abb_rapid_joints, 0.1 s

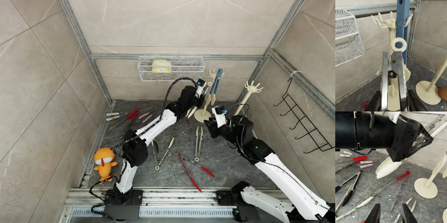R joints 30 56 58 -24 0 0, 293 -137 329, 81 46 -36, 50 -87 0, 29. L joints -43 120 117 -11 -3 0, 467 -124 350, 74 -63 -23, -65 -76 -1, 35. Camera -114 72 885, 64 0 -77, 1 -100 1
T_ROB_R: MoveAbsJ [30.3,55.5,58.4,-23.9,0.1,-0.4], vmax, fine, tool0;
T_ROB_R: g_MoveTo 29.2;
T_ROB_L: MoveAbsJ [-43.5,119.6,117.3,-11.4,-3.2,0.4], vmax, fine, tool0;
T_ROB_L: g_MoveTo 34.7;

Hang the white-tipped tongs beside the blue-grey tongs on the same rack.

T_ROB_L: MoveAbsJ [-43.8,122.1,121.1,-4.9,-6.0,-0.3], vmax, fine, tool0;
T_ROB_L: g_MoveTo 0.0;
